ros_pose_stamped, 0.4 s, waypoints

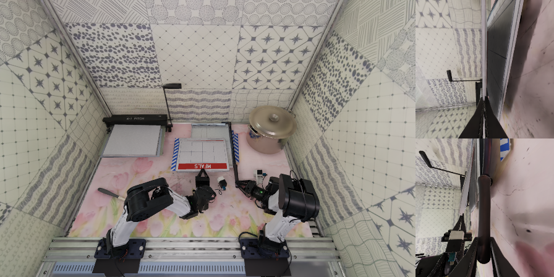R 275 -221 44, 56 79 -27, -1 -31 -95, 22. L 323 -39 86, 99 0 -12, -12 0 -99, 3. Camera -121 -52 888, 64 -1 -77, 0 -100 1
right_pose: {position: {x: 0.2746, y: -0.2210, z: 0.0443}, orientation: {x: -0.776, y: 0.176, z: -0.232, w: 0.559}}
right_gripper: {position: 0.0219}
left_pose: {position: {x: 0.3234, y: -0.0388, z: 0.0858}, orientation: {x: -0.527, y: 0.529, z: -0.471, w: 0.470}}
left_gripper: {position: 0.0025}

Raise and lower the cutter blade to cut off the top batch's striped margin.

right_pose: {position: {x: 0.2747, y: -0.2210, z: 0.0443}, orientation: {x: -0.776, y: 0.177, z: -0.232, w: 0.559}}
right_gripper: {position: 0.0176}
left_pose: {position: {x: 0.3275, y: -0.0345, z: 0.1241}, orientation: {x: -0.522, y: 0.509, z: -0.488, w: 0.481}}
left_gripper: {position: 0.0000}
